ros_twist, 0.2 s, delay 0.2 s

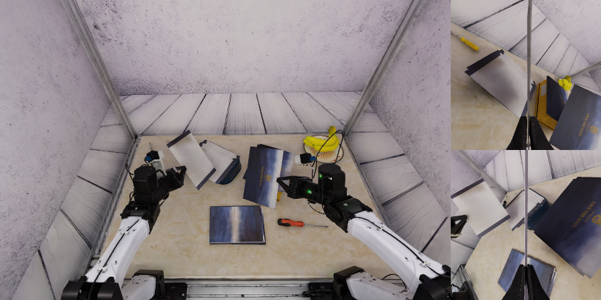R 313 -125 212, 62 67 -41, 39 -71 -59, 2. L 357 227 226, 85 -42 -31, -12 -74 66, 2. Camera -130 58 880, 66 1 -75, 0 -100 -2

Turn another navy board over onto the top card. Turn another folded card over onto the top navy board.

right_twist: {linear: {x: -0.083, y: 0.091, z: 0.075}, angular: {x: -1.33, y: -0.30, z: 0.34}}
right_gripper: {position: 0.000}
left_twist: {linear: {x: -0.055, y: 0.001, z: 0.092}, angular: {x: 1.59, y: -0.24, z: -0.22}}
left_gripper: {position: 0.000}
